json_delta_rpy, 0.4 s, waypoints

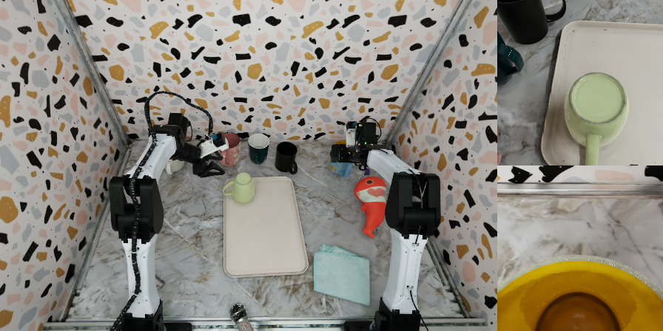R 599 -319 92, 68 3 -74, 3 -100 -2, 87. L 475 144 172, 13 -77 -63, -99 -14 -3, 59. Camera -120 64 882, 64 -2 -77, -1 -100 1

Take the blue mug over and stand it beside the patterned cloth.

{"right": {"position": {"x": 11.1, "y": -8.7, "z": -4.5}, "rotation": {"roll": -0.8, "pitch": -1.9, "yaw": -1.2}, "grip": 0.49}, "left": {"position": {"x": -14.6, "y": 15.0, "z": -33.1}, "rotation": {"roll": 4.9, "pitch": 4.6, "yaw": -4.1}, "grip": 0.63}}
